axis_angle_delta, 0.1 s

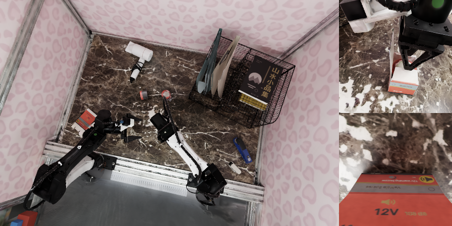R 215 -50 72, 2 2 -100, 22 -98 -1, 36. L 212 97 130, 19 -93 -32, -95 -26 19, 86. Camera 159 -73 1068, 17 4 -98, 20 -98 0

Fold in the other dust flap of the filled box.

right position: 0.1 0.2 -2.6; rotation: -0.72 0.69 0.00 4.0; gripper: 3.5
left position: 0.0 0.0 0.0; gripper: 8.5
